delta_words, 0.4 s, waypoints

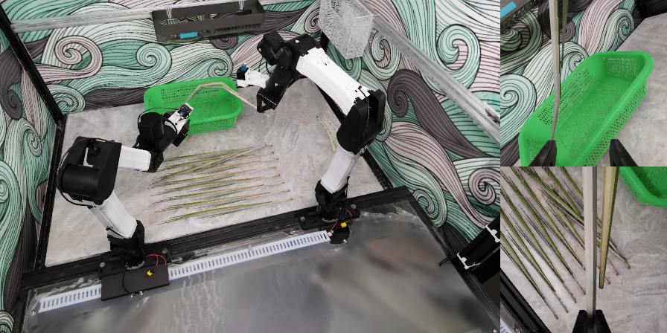R 35 655 806, -38 91 15, 38 0 93, 6. L -227 737 855, 30 17 94, 76 55 -34, 43. Camera 929, 0 75 66, 100 0 0

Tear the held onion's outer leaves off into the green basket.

R right 0 tipaway 0 close 3 L right 9 up 2 away 5 tipaway 0 close 1
